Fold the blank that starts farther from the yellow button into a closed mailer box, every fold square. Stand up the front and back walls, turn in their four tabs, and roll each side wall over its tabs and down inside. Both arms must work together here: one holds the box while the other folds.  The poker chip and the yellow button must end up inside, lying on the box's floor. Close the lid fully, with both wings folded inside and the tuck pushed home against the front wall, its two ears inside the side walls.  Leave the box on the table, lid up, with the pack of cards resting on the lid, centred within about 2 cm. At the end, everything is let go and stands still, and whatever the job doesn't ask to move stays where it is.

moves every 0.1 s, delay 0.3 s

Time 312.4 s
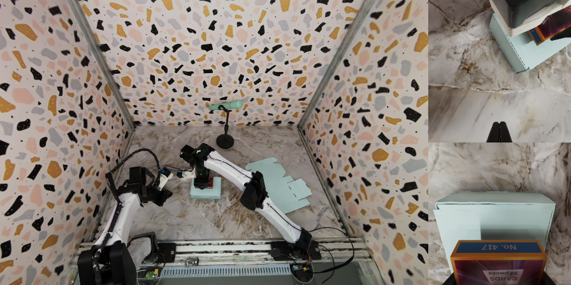C549 R491704355501600499501501600060 L456695337550579536581472448000

R497492503502500503490
R498492503502501503490
R498492503502501503522
R498492503502500503522
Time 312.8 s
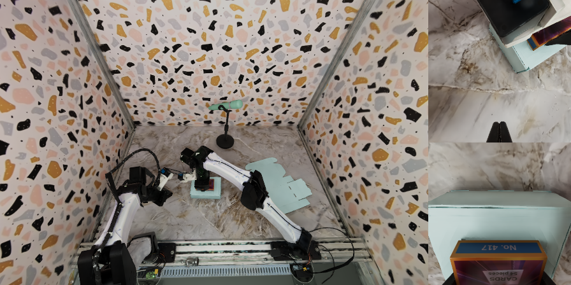C549 R492706355502600499501501600060 L456695337550579536581472448000

R498492502502500502515
R500491501
R501492500
R501494500
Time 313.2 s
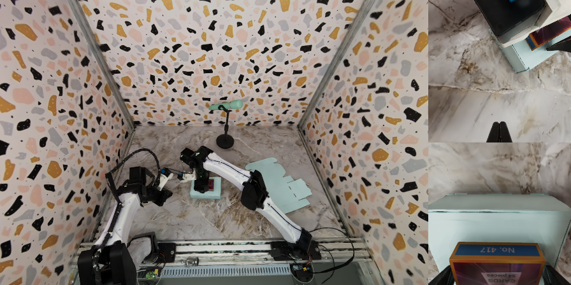C549 R491706356500600500502500600080 L456695337550579536581472448000

R501491499
R502489499
R502485500
R503487499
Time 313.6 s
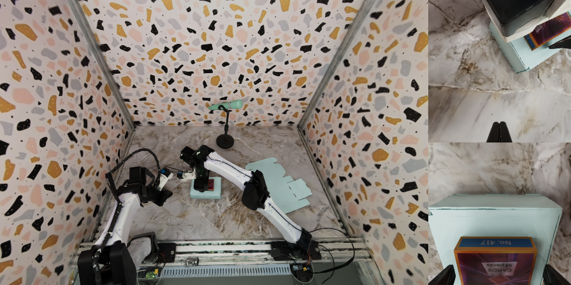C549 R490704356499600501502499600080 L456695337550579536581472448000

R506495496497500496500
R509500494496500495500
R512498495496500495500
R515495494497500495500
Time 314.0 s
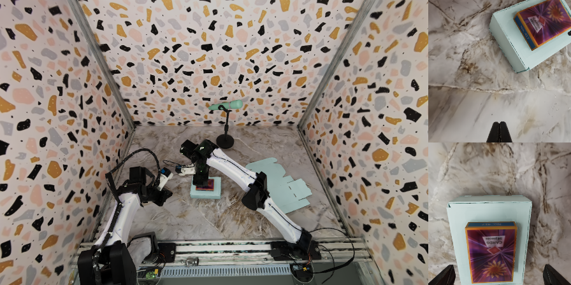C549 R489693357492600506502495600080 L456695337550579536581472448000

R519491494497500495500
R521489495497500496500
R527485496497500496500
R533484496497500496500
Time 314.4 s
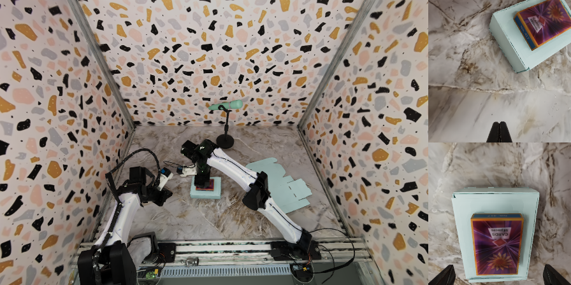C549 R493691354496600503502497600080 L456695337550579536581472448000

R534488495497499496500
R530492495
R523497496
R520502497
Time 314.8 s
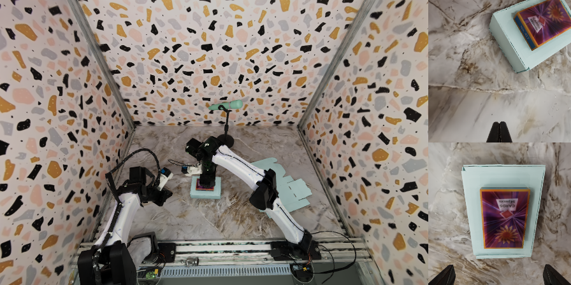C549 R501686352499600501503499600080 L456695337550579536581472448000

R518503498
R518502499
R520502499
R520503499
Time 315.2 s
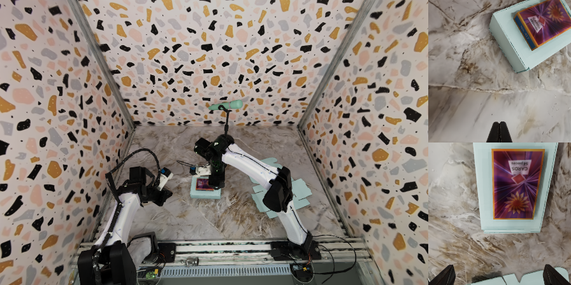C549 R510684349501600500502500600080 L456695337550579536581472448000

R518505499
R510505502
R508506503
R507507502
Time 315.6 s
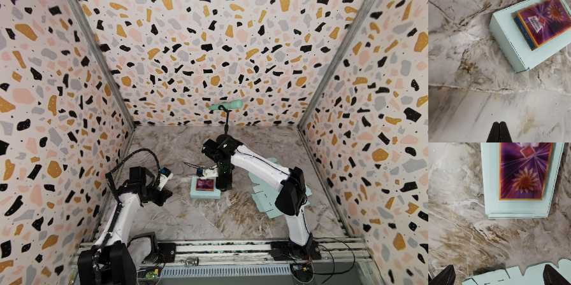C549 R517683347500600501502499600080 L456695337550579536581472448000

R510507501
R510505501
R509504501
R509505501
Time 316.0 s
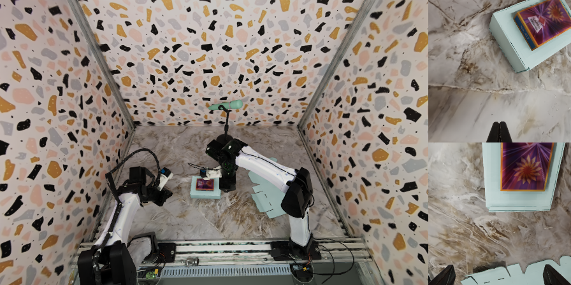C549 R519683346499600501502499600080 L456695337550579536581472448000

R509506501
R506506502
R503505502
R501505503
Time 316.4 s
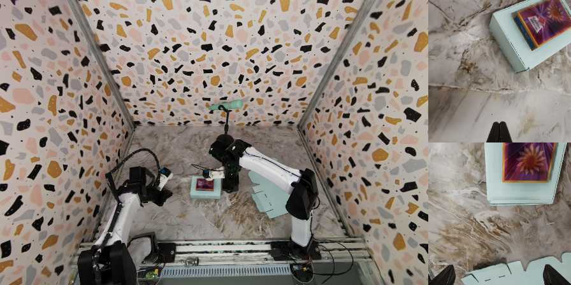C549 R522683346499600501502499600080 L456695337550579536581472448000

R501505502
R501505502
R501505502
R501505502
R501505502
R501505501
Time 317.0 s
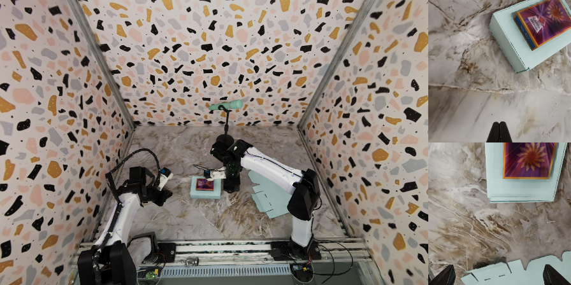C549 R523683346499600501502499600080 L456695337550579536581472448000

R500505500
R499505500
R499505500
R500505500
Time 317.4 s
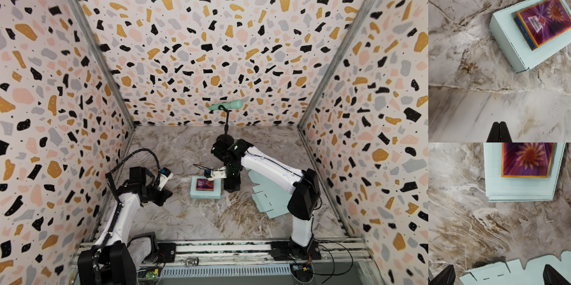C549 R523683346499600501501499600080 L456695337550579536581472448000

R500503500
hold
hold
hold
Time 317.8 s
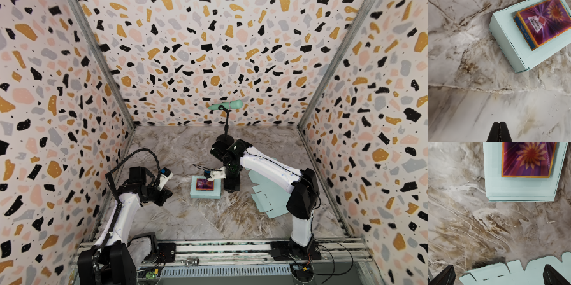C549 R523684346499600501501499600080 L456695337550579536581472448000

L500500500500500500540
L500500500500500500540
L500500500500500500540
L500500500500500500531
L500500500500500500524
L500500500500500500509
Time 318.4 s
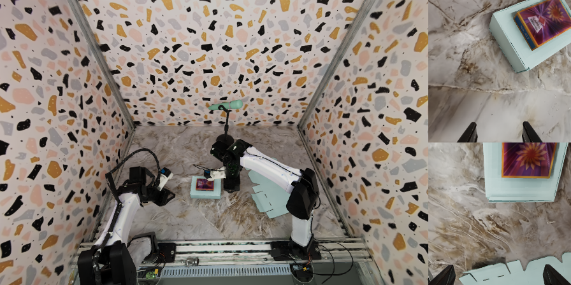C549 R523684346499600501501499600080 L456695337550579536581472448046

hold
hold
hold
hold
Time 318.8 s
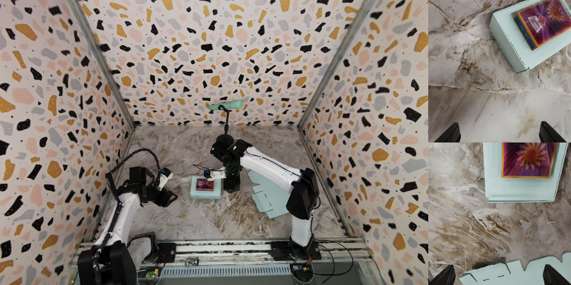C549 R523684346499600501501499600080 L456695337550579536581472448070

hold
hold
hold
hold
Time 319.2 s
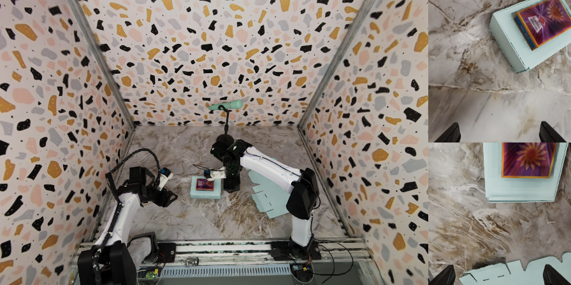C549 R523684346499600501501499600080 L456695337550579536581472448070

hold
hold
hold
hold
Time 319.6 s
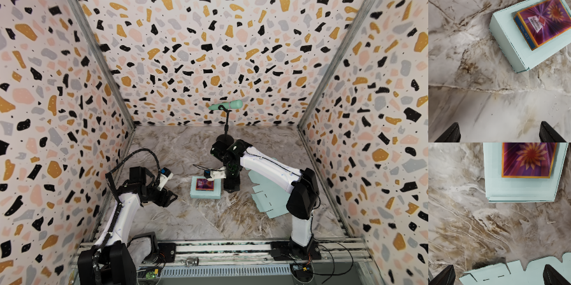C549 R523684346499600501501499600080 L456695337550579536581472448070

hold
hold
hold
hold
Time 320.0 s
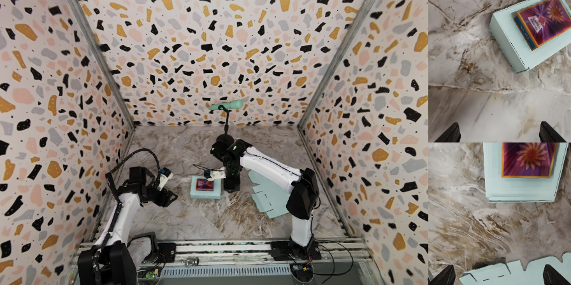C549 R523684346499600501501499600080 L456695337550579536581472448070

done
